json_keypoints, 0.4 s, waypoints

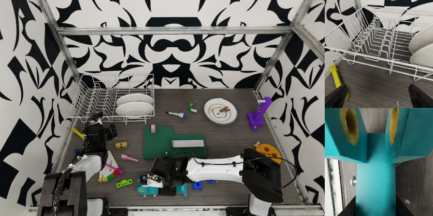R 110 62 33, 0 29 -96, 100 -2 -1, 46. L 374 359 124, 88 24 -41, 27 -96 1, 90. Camera -125 73 887, 63 -2 -78, -1 -100 1
{"right": {"points": [110.3, 27.1, 147.7, 76.8, 62.8, 33.3, 142.7, 61.6, 32.6]}, "left": {"points": [268.5, 330.5, 173.1, 388.9, 306.2, 124.6, 359.3, 412.6, 123.5]}}

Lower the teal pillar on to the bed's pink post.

{"right": {"points": [108.9, 24.1, 168.9, 81.5, 56.9, 53.8, 133.5, 56.0, 52.9]}, "left": {"points": [268.5, 330.6, 173.3, 388.9, 306.2, 124.6, 359.3, 412.6, 123.5]}}
